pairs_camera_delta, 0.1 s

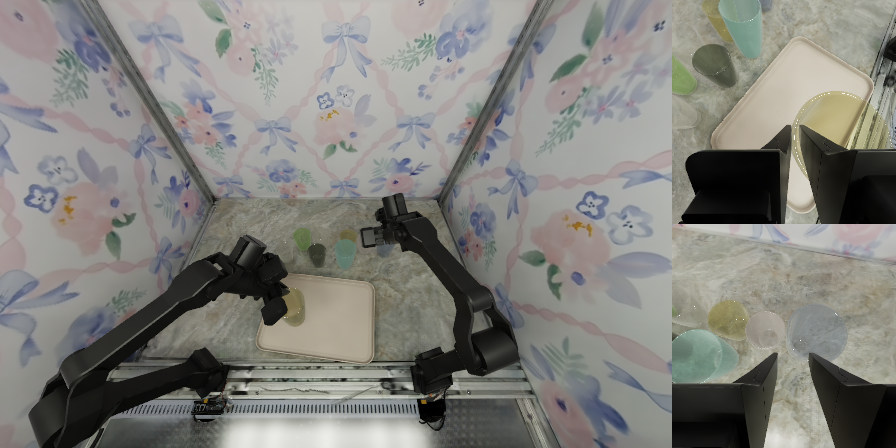R 167 39 750, -3 8 100, 99 -14 4, 28. L -144 189 622, 52 37 77, 46 64 -62, 6. Camera 795, 0 -63 -78

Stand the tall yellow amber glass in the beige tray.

R: position x=+0 y=+0 z=+0 grip=-1 | L: position x=+50 y=+32 z=-8 rotation rx=+0.0 ry=+2.9 rz=+2.8 grip=-6
